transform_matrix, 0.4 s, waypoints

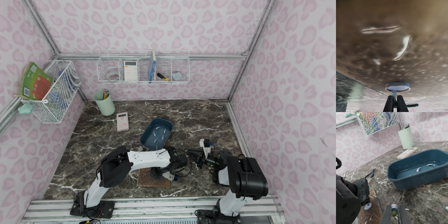R 272 -153 127, 35 94 -3, 87 -33 -37, 10. L 194 31 27, 12 44 -89, -96 27 0, 7. Camera -91 -70 877, 64 5 -76, 7 -100 0
right matrix: 0.357 0.866 0.349 0.272 -0.105 -0.334 0.937 -0.153 0.928 -0.372 -0.028 0.127; gripper: 0.010
left matrix: -0.240 -0.963 0.125 0.194 -0.854 0.270 0.445 0.031 -0.462 0.000 -0.887 0.027; gripper: 0.007

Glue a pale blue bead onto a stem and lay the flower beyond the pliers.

right matrix: 0.267 0.907 0.326 0.274 -0.068 -0.319 0.945 -0.101 0.961 -0.274 -0.023 0.133; gripper: 0.000
left matrix: -0.258 -0.965 0.046 0.219 -0.956 0.262 0.135 0.058 -0.142 -0.009 -0.990 0.086; gripper: 0.000
